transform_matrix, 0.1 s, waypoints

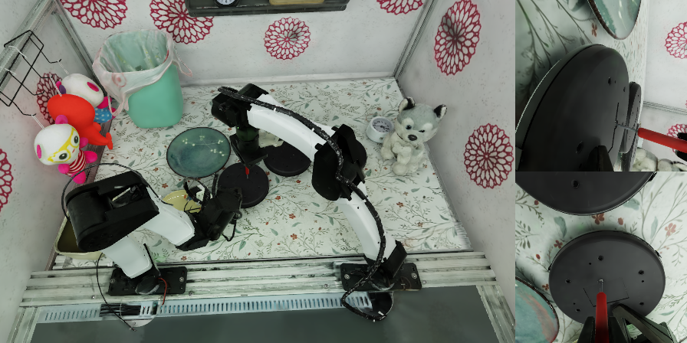R 301 34 113, 2 2 -100, -88 -47 -3, 9. L 248 73 46, 84 -30 -44, 40 -20 90, 0. Camera -198 -1 832, 55 1 -84, -1 -100 -2
right matrix: 0.473 -0.881 0.021 0.301 -0.881 -0.473 0.018 0.034 -0.005 -0.027 -1.000 0.113; gripper: 0.009
left matrix: 0.359 0.396 0.845 0.248 0.932 -0.197 -0.304 0.073 0.046 0.897 -0.440 0.046; gripper: 0.000

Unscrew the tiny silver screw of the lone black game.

right matrix: 0.458 -0.889 0.025 0.302 -0.889 -0.457 0.030 0.037 -0.015 -0.036 -0.999 0.129; gripper: 0.000
left matrix: 0.368 0.420 0.830 0.244 0.928 -0.218 -0.302 0.074 0.054 0.881 -0.470 0.039
